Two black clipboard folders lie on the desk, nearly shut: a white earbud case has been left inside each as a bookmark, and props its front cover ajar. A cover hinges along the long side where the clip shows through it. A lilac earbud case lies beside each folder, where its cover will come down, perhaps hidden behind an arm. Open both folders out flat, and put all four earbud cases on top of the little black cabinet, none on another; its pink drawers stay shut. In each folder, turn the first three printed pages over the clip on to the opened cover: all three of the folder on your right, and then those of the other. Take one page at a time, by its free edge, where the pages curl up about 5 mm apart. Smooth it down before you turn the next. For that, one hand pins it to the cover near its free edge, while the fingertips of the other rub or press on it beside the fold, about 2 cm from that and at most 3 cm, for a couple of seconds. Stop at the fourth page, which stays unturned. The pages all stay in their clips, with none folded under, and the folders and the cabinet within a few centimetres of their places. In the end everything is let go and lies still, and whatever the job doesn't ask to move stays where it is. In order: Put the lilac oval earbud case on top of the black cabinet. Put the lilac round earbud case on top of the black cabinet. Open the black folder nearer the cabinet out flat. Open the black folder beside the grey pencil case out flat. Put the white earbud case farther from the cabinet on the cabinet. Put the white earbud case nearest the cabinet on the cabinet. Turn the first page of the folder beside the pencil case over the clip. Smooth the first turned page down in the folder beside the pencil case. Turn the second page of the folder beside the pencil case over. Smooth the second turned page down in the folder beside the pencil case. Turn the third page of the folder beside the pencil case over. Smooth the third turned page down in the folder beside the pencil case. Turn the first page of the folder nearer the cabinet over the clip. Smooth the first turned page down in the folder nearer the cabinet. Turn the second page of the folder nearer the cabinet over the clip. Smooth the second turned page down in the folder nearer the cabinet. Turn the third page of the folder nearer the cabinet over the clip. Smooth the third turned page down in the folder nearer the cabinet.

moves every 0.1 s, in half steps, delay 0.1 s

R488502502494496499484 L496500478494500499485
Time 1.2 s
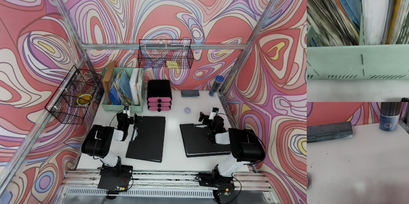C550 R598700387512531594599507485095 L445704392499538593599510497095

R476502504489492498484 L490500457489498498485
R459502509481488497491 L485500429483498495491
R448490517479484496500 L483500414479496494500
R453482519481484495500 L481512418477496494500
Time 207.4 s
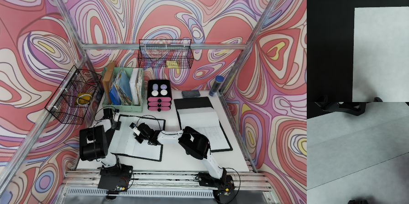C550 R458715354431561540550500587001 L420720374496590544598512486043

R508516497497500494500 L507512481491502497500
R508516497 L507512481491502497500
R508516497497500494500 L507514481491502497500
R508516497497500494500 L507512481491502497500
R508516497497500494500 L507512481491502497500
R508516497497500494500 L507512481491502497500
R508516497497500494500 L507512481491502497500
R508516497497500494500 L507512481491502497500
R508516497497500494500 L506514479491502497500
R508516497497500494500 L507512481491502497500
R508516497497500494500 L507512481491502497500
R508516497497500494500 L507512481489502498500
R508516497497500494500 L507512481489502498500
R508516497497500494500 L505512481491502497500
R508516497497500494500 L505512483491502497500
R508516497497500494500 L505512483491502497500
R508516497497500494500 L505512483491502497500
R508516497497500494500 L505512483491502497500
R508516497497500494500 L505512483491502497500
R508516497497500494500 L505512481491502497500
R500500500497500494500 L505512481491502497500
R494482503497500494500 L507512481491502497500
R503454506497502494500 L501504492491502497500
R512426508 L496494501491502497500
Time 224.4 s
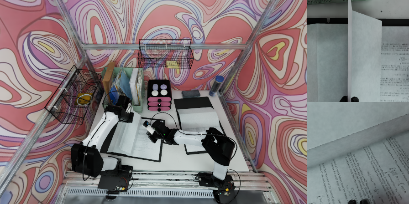C550 R483706350436566539553501585001 L452685367507592538599500484002

R478476502505494507500
R482478501505496507500
R482478501505496507500
R484480503505496505500
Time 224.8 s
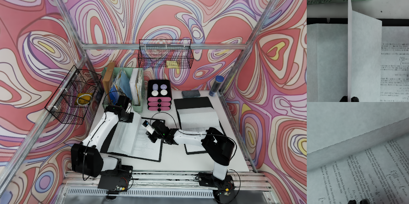C550 R482705351435566539552501585001 L452685367507592538599500484002

R486484502505496505500
R492492501
hold
R502504498
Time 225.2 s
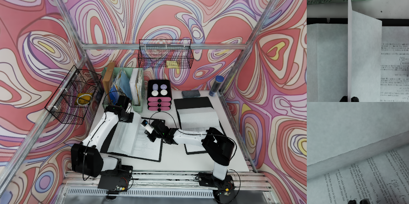C550 R480702351433563539551500586001 L452685367507592538599500484002

R504506497
R504506499
R504506499
R504506497
R504506499
R504506499
R504506499
R504506497
R504506499
R502504500
hold
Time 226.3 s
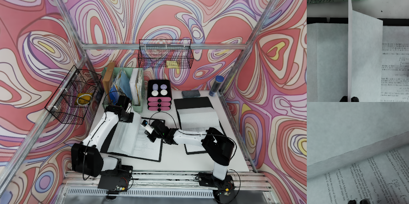C550 R480702351433563539550500586001 L452685367507592538599500484002

hold
hold
L476514502500500500540
L454526506500500498540
L433540510500500498525
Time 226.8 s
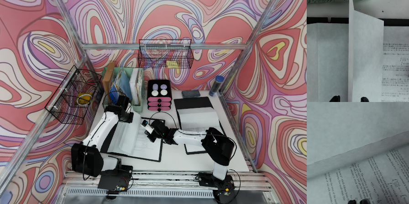C550 R480702351433563539550500586001 L450686367506592538599499485029

L429546513502506498500
L434544518503510495500
L456532518506514497500
L459534520506514499500
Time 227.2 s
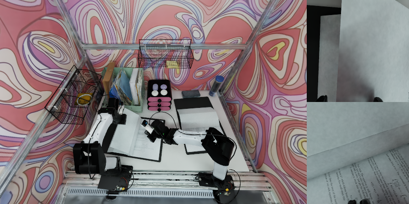C550 R480703351433563539550500586001 L437693368505593536600498490043

L455536520508514501500
L442546518506512501500
R480504504 L438556517506510511500
R461506507 L445562520510512521500
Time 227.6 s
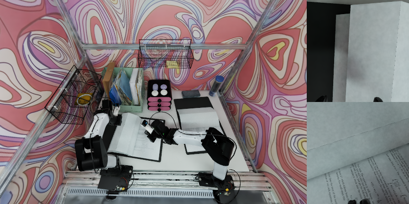C550 R480703351433563539550500586001 L428700369505593536599498489043

R457504508 L463548519510512521500
R441498509 L477544516511510516500
R429498513 L485540519511506514500
R420500516 L492546514508504511500
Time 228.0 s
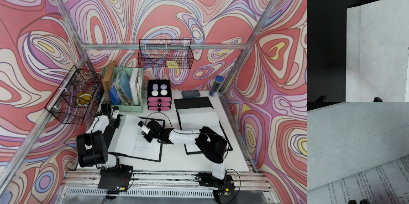C550 R472705352432563537548500587001 L423709370501593537599505485043

R431516512 L498544511506502509500
R451526511498506498500 L500534510507502507500
R463528511498506498500 L502526512507504505500
R475518510500506500500 L501520508507502503500
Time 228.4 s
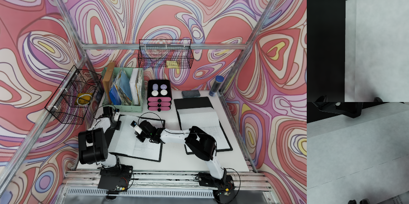C550 R460710353432564537548500588001 L422716371498592538598509485043

R485512507 L501520506
R491510504 L501520504
R491508506501504504500 L501520504
R491510506501504504500 L503520504
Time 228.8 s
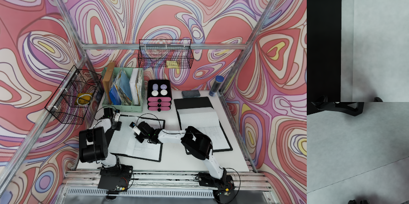C550 R459714354433565537549500587001 L422719371498592539598509485043

R492506503 L502516502
R492506503503504504500 L502516500
R492506503503504504500 L503516493
R494510503503504504500 L503516491
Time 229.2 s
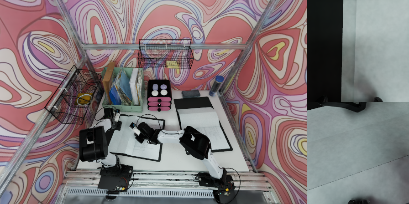C550 R459715354433565537549500587001 L422719373497591541598510485043

R496510501 L504516489
R498510500 L504516487
R500512498 L506516487494502499500
R500512498 L505516485494502499500
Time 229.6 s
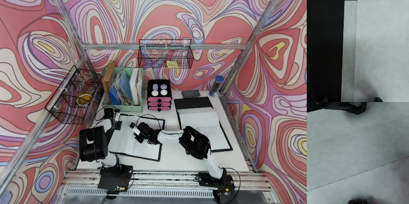C550 R458715354433563538549499587001 L422719373497590543598511485043

R500512498 L505516485492502499500
R499512496 L505516485492502499500
R501512496 L505516483492502499500
R501512496 L507516482492502499500
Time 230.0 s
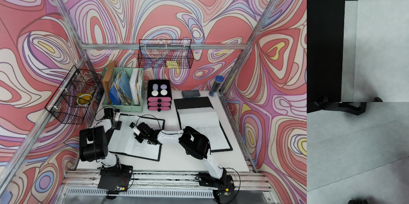C550 R458715355433562540550499587001 L422719374496590543598511485043

R503512495 L507516482491502497500
R503512495 L507516482491502497500
R503512495 L507516482491502497500
R503510495 L507516482491502497500
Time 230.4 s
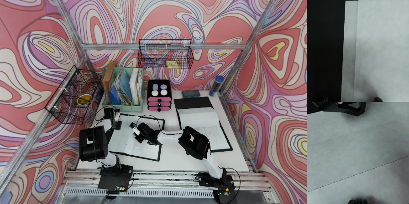C550 R458715355432562540551499586001 L422719374496590544598511485043

R503510495 L507516481491502497500
R503510495 L507516481491502497500
R503510495 L507516482491502497500
R503510495 L507516481491502497500
R504510497 L507516481491502497500
R504510497 L507516481491502497500
R504510497 L507516481491502497500
R504510497 L507516481491502497500
R504510497 L507516481491502497500
R504510497 L507516481491502497500
R504510497 L507516481491502497500
R504510497 L507516481491502497500
R504510497 L507516481491502497500
R504510497 L507516481491502497500
R504510497 L507516481491502497500
R504510497 L507516481491502497500
R504510497 L507516482491502497500
R504510497 L507516482491502497500
R504510497 L507516481491502497500
R498494502 L507516481491502497500
R493478507 L507516481491502497500
R500448510497502496500 L503506491491502497500
R508420513 L496496501491502497500
R511408514 L495492505491502497500
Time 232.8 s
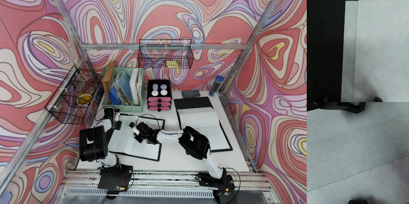C550 R458715355436566539551499586001 L422719374496590543598511485043

R537404524503510506500 L493472507493502497500
R557394534506516511500 L494450509
R571388542509520517500 L492430514
R581392553509524517500 L512418510504502501500
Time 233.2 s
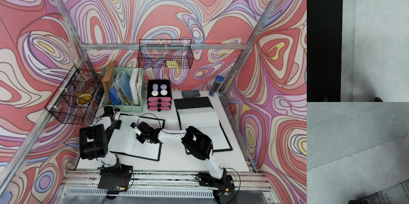C550 R466714353441571537553500585001 L421716374497593537598509484043

R582398559511526518500 L532414498507502505500
R581404557513526516500 L549414487507502507500
R579408553513524516500 L564432482508498511500
R575404554515524518500 L566448480508494513500
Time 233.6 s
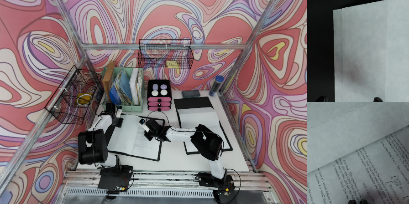C550 R480713357446573542562501579001 L428709373497593538597511480043

R575404554517524517500 L567464478508492513500
R551408548517520517500 L541474480506488509500
R551408548518520519500 L537482477506486511500
R557410549517520517500 L545480478508486511500
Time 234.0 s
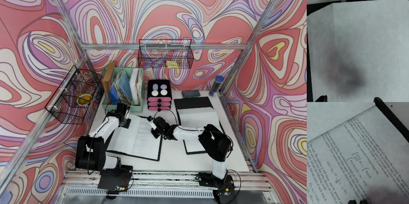C550 R492711362451574547570501572001 L441705369493592539596517478043

R574412550517522515500 L562478475510490512500
R556410549519520517500 L544476482510488508500
R555412547519520515500 L538476483510486510500
R561418546517520513500 L542474484512484510500
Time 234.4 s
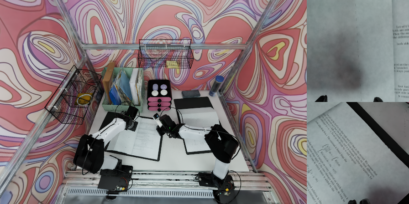C550 R503709366456573551576501565001 L452706364488591539595523477043

R576418547517522513500 L562474481512488512500
R561420544517518513500 L545474492512488508500
R562422542517518513500 L542472497512486510500
R564424541516518511500 L548470494514484510500
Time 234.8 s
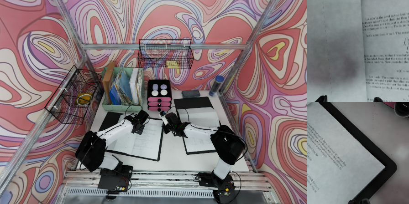C550 R514707370460573555581501558001 L462706360483590540593528477043

R578426541516522509500 L567470488512488512500
R562426538516518511500 L550472493512488508500
R564426537516518509500 L543472492512486508500
R568428537516518509500 L547472490512486510500
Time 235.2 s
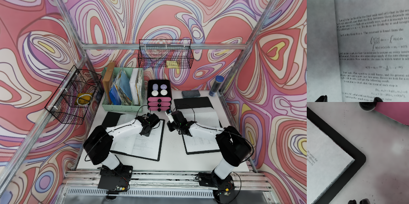C550 R524706373465574558586501550001 L474705357478588542592533477043

R580430540516520507500 L564472484512490512500
R566430537518516509500 L549474489512492508500
R563430535518514507500 L543472490512490508500
R565432533518514507500 L545472488510488512500
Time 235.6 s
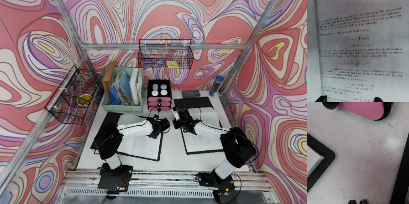C550 R536705376472574561591501541001 L485705353474586543590538478043

R578430537517516505500 L564472484511490514500
R563432533517512505500 L548474485510494510500
R565432533517512505500 L538480485510492512500
R569432532517512503500 L536484485511492516500
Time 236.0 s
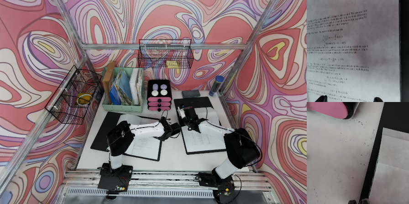C550 R545705379477575562594501533001 L496705349471585545588542478043

R577430535519514503500 L550488487511494518500
R563430531519512503500 L537488489509496515500
R546430528521508502500 L508498497509494517500
R535430526521504502500 L489506504509494519500
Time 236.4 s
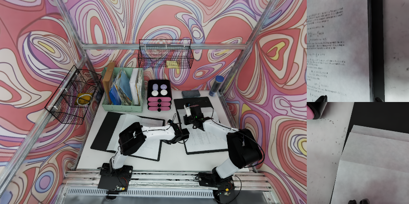C550 R557705382484576563597500525001 L505707345465582546586548480043

R533428527521504504500 L485514509509494519500
R534428529521504504500 L490514510509496517500
R529426527521504504500 L496504511510498512500
R519426525523500502500 L498498511510500508500
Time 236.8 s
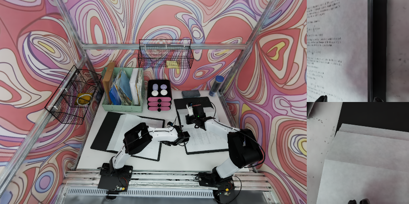C550 R560705383485576563597501523001 L503713346458579545582554482043

R510424525523500502500 L498494511509500506500
R507424525523498502500 L496494513509500504500
R507424525523500504500 L496498513509500504500
R507422525523500504500 L494502511509500503500
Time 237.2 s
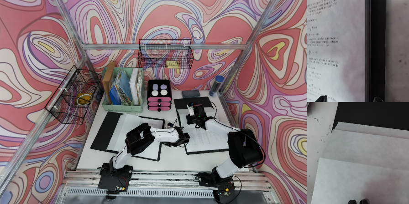C550 R561705383485577562597501522001 L503715346456577546581556483043

R507422527525500504500 L494502511507500505500
R505428526523500504500 L492498510507500505500
R502446520517498503500 L494492511507500503500
R498472513510498500500 L494488509507500503500
